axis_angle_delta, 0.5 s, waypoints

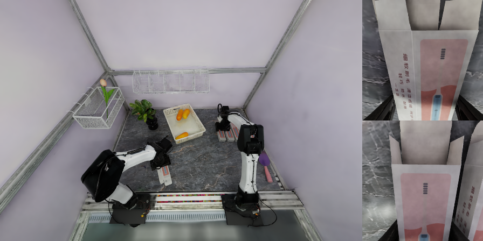R 486 -293 17, 15 -1 -99, 2 -100 1, 56. L 200 159 13, 0 0 -100, 34 -94 0, 73. Camera -47 22 791, 64 1 -77, 1 -100 0

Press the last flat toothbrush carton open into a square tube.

right position: 0.3 0.0 3.6; rotation: 0.04 -1.00 0.00 3.9; gripper: 5.5
left position: -0.4 0.0 2.7; rotation: -0.63 0.78 -0.01 0.8; gripper: 6.9
